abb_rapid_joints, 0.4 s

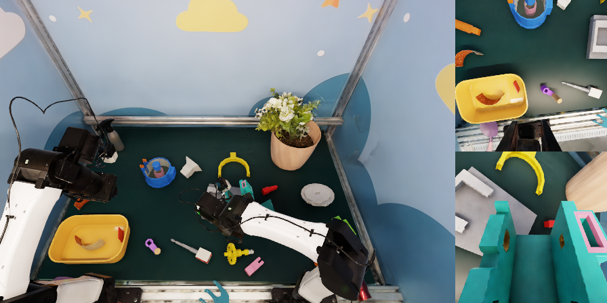R joints 58 88 66 -57 43 27, 256 -116 153, 64 -25 -72, 26 -81 52, 74. L joints -10 74 98 -95 0 -3, 226 267 297, 31 -4 -95, -13 -99 0, 25. Camera -117 -63 898, 63 0 -77, 0 -100 0
T_ROB_R: MoveAbsJ [58.5,87.7,65.6,-57.5,42.9,26.8], vmax, fine, tool0;
T_ROB_R: g_MoveTo 74.2;
T_ROB_L: MoveAbsJ [-10.0,74.5,97.8,-94.6,-0.1,-2.6], vmax, fine, tool0;
T_ROB_L: g_MoveTo 25.4;

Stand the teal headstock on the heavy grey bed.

T_ROB_R: MoveAbsJ [60.1,88.5,64.9,-42.9,50.7,41.6], vmax, fine, tool0;
T_ROB_R: g_MoveTo 32.7;
T_ROB_L: g_MoveTo 25.8;
